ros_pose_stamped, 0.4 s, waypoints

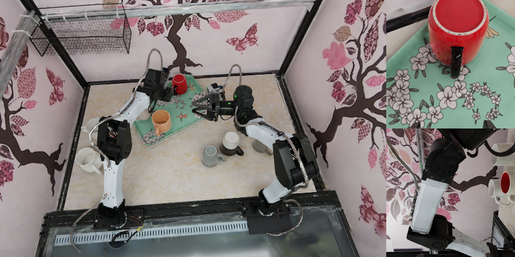R 346 -44 280, 13 99 -1, -2 -1 -100, 44. L 564 86 114, 60 -29 -75, -41 -91 2, 45. Camera -130 -11 956, 49 -2 -87, -7 -100 -2
right_pose: {position: {x: 0.3457, y: -0.0441, z: 0.2803}, orientation: {x: -0.710, y: 0.052, z: -0.037, w: 0.702}}
right_gripper: {position: 0.0441}
left_pose: {position: {x: 0.5643, y: 0.0858, z: 0.1140}, orientation: {x: 0.915, y: -0.191, z: 0.345, w: 0.085}}
left_gripper: {position: 0.0452}

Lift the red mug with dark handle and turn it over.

right_pose: {position: {x: 0.3457, y: -0.0441, z: 0.2805}, orientation: {x: -0.710, y: 0.051, z: -0.038, w: 0.702}}
right_gripper: {position: 0.0444}
left_pose: {position: {x: 0.5890, y: 0.0699, z: 0.1105}, orientation: {x: 0.896, y: -0.207, z: 0.382, w: 0.089}}
left_gripper: {position: 0.0459}
